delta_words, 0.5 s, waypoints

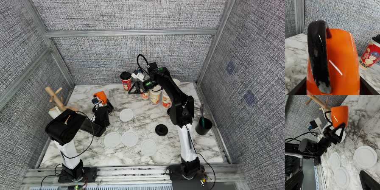R -69 616 568, -87 48 -14, 29 72 63, 93. L -294 741 586, -29 14 95, 91 -27 31, 76. Camera 874, -1 75 66, 100 2 0

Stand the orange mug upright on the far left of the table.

R down 1 away 1 tipaway 0 open 1 L right 83 up 44 near 24 tipaway 8 cw 18 tipright 2 close 40
